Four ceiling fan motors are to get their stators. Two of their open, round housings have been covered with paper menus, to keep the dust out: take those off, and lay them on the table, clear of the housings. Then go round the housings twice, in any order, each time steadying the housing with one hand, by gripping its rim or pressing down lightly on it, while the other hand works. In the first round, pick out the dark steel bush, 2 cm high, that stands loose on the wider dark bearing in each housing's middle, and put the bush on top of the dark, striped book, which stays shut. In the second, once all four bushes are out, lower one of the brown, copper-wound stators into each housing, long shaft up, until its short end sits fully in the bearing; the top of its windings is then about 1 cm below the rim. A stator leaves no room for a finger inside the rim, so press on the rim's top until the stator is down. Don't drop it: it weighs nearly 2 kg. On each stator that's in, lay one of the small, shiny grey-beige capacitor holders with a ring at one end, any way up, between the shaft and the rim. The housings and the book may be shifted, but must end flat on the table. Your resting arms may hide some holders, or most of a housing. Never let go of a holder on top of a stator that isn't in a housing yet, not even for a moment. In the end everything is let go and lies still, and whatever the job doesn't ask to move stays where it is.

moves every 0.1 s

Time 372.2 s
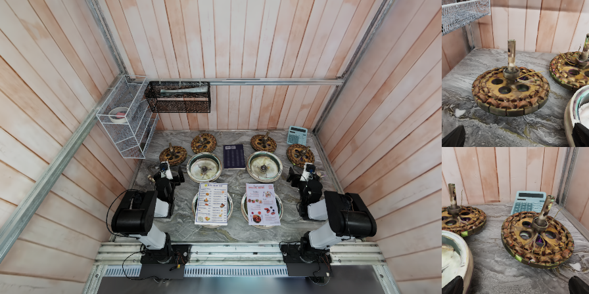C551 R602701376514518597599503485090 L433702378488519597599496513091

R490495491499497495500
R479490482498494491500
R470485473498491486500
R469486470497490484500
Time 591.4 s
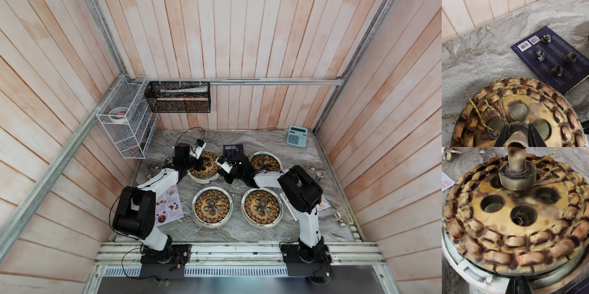C551 R494713379424551540546500589000 L476694390544557569583502445014

R501503499 L504473523516499496490
R501503499 L503474523516500496490
R501503499 L503475523516500497490
R501502499 L504475522516500497490
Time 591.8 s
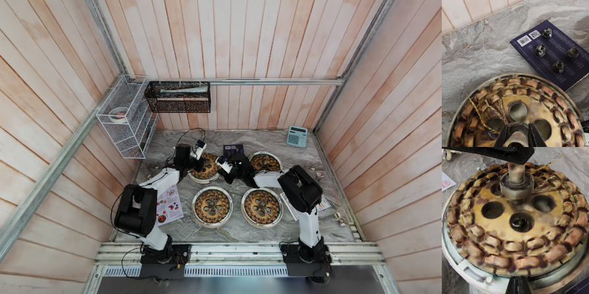C551 R494713379424551540546500589000 L476697390544559568583501445014

R501503499 L504474522516500496490
R501503499 L504472522516500496490
R501502499 L503472521516499496490
R501503499 L504472521516500496490
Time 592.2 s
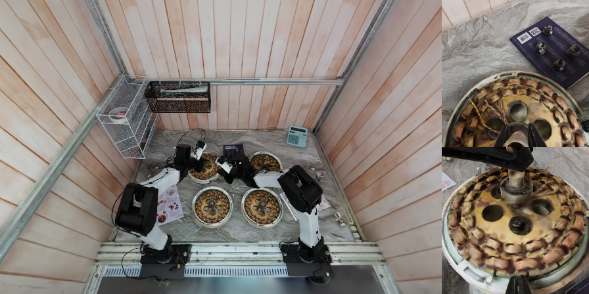C551 R495713379424551540546500589000 L476698390544560567583501445014

R501503499 L503473521516500496490
R501503499 L503475521516500497490
R501503499 L504476520515500497490
R501502499 L504477520515500497490
R501502499 L503478519514499497490
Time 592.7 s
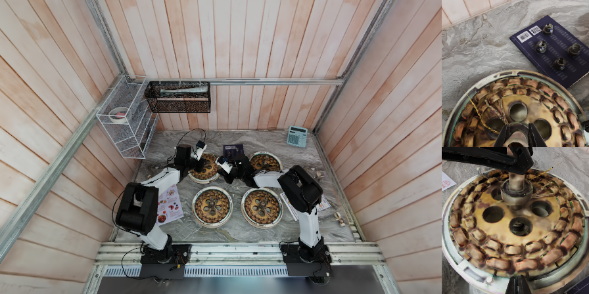C551 R495713379424551540546500589000 L476699390544561567583501445014

R501503499 L503479519514499497490
R501502499 L503482519513500497490
R501502499 L503484519512500497490
R501502499 L503488518511500498490
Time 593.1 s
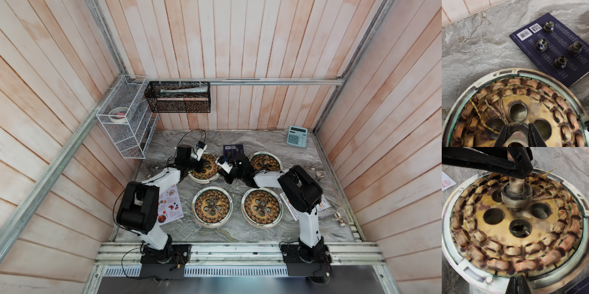C551 R495713379424551539546500589000 L476701390543561566583501445014

R501502499 L502488517510500498490
R501502499 L502489516510500498490
R501503499 L502491515509500498490
R501503499 L502493514508500498490
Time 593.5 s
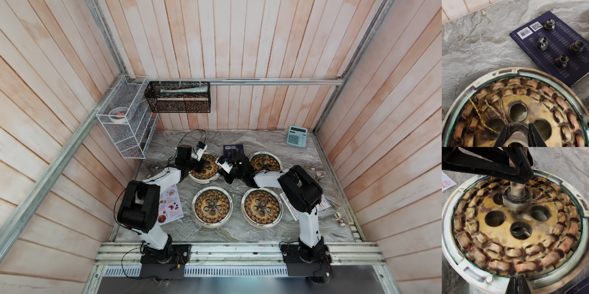C551 R495713379424551540546500589000 L476702391543562566583500445014

R501503499 L502495513507500499490
R501503499 L502493513507500498490
R501503499 L501490513508500498490
R501503499 L501489512508500498490
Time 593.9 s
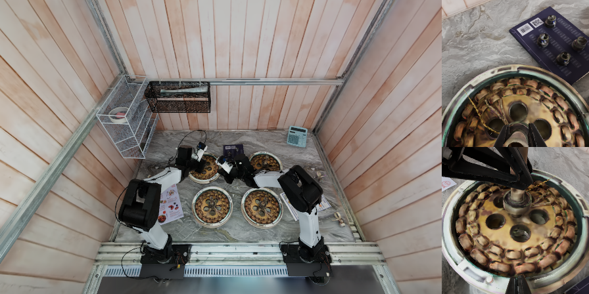C551 R495713379424551539546500589000 L476703391543563565583500445014

R500503499 L502488512508500498490
R500503499 L502488512508500498490
R500502499 L502488512508500498490
R500503499 L502488512508500498490
R501502499 L503487512508500498490
R500502499 L503486512508500498490
R501503499 L503486512508500498490
R500502499 L503486512509500498490
R501502499 L501495506504500499536
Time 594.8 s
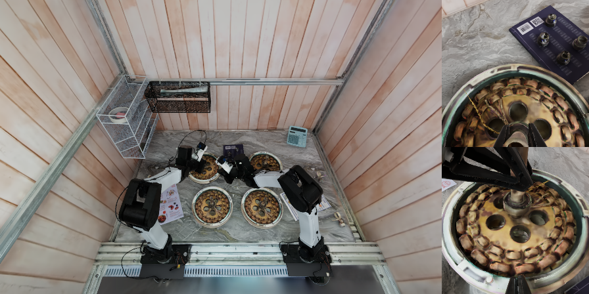C551 R495713379424551539546500589000 L477703391544562566583500445018

R501503499 L499503499500500500536
R500503499 L498509495497500501528
R500503499 L490556473480498506500
R500503499 L486593466468497509500
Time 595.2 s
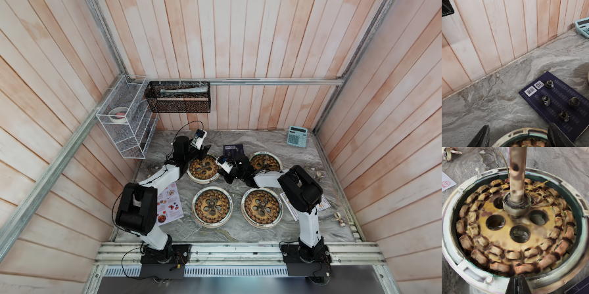C551 R495713379424551539546500589000 L481678400551534579582510443048

R500502499 L485604465464496511500
R501502499 L485605464463496511500
R500503499 L484605464463496511500
R500503499 L484604465464495511500
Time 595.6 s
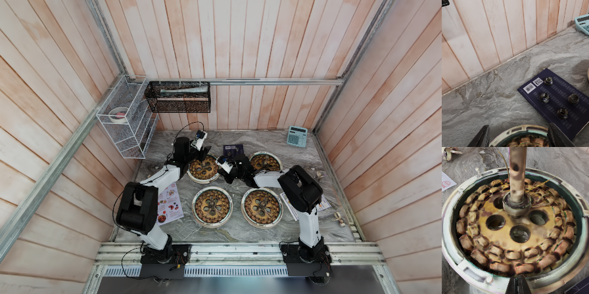C551 R495713379424551539546500589000 L481680400551536578581509443048

R500503499 L485594465466496510500
R500502499 L488572468472497508500
R504490497 L486537466479498506500
R507478496 L484512464484499504500
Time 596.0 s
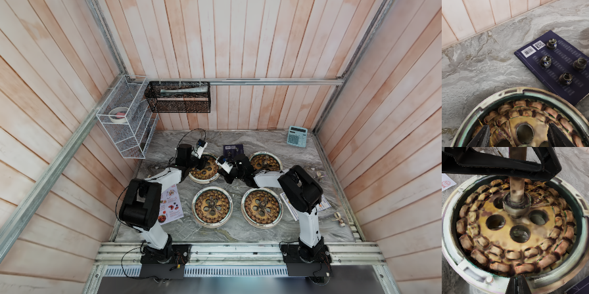C551 R495713379424552539546500589000 L477699394545554571583504445048

R520473494498503498500 L483492462487500503500
R531469493498505498500 L482476464490500502500
R525462499503505502500 L487482469490501502500
R521445507509505507500 L486495467488499501500
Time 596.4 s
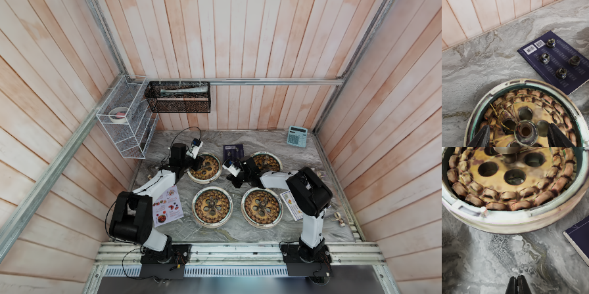C551 R508719373434567535552507585000 L473690389543555572585504447048

R520438511512506509500 L484503464486497501500
R522440511512507509500 L481504462487495500500
R524442512512508508500 L477509459486492500500
R525445511512508508500 L475515458485490500500
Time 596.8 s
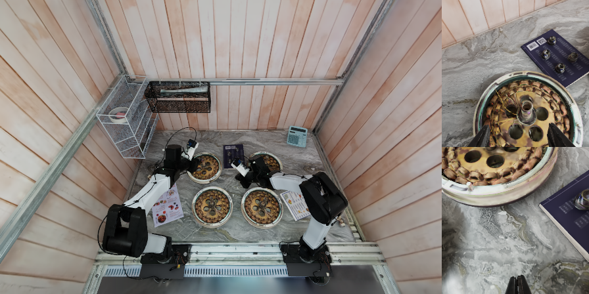C551 R520715371439570538559507580000 L468686383539556573587504451048

R527447511511508507500 L473519458484488500500
R529448511511508507540 L472521457483487500500
R530449512511508507540 L471521457484486499500
R531452511511508506537 L470522456484485499500
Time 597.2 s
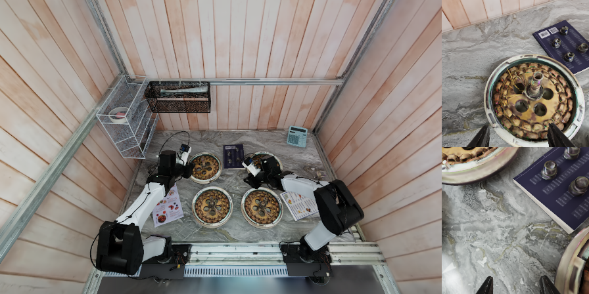C551 R532713369445572542567508574039 L461687376532558575592501460048

R531454511511508505513 L470524455483485499500
R531455511512508504507 L470524455483485499500
R532457511512507504500 L471524455483484499500
R533458512512507503500 L471526454483484498500
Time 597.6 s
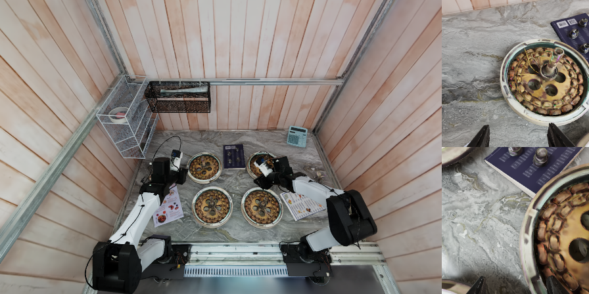C551 R547711367452576544575509565051 L452688368522561576596498474048

R533459513512507503500 L471526453483484498500
R533460513512506503500 L471527453483484498500
R533462513512506502500 L472527452483484498500
R533462513512505502500 L473528452482485498500
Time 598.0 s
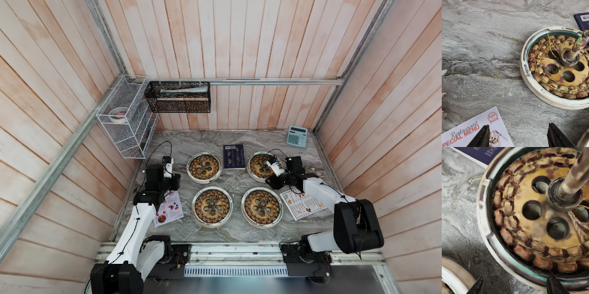C551 R564710366461580547584509554051 L442690358509564576600496491048

R532463513512505502500 L473528452482485498500
R533463514512505501500 L474529451482485497500
R534464516513504501500 L475529450482485497500
R534463517513504500500 L476529450482485496500
